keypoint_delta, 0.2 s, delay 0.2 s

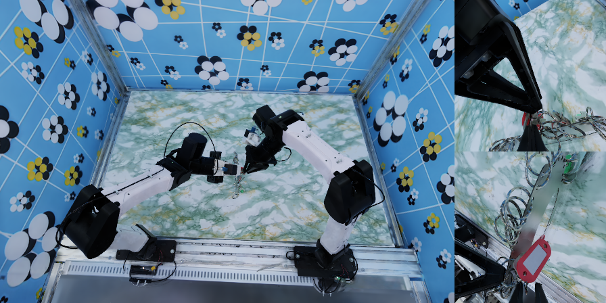R 64 761 363, -49 84 -23, 83 53 17, 10. L 22 758 365, 87 47 12, -12 46 -88, 1. Camera 918, -1 87 50, 100 1 0

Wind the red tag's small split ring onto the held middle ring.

R504492496496503523488498521 L499500495504491514495504509
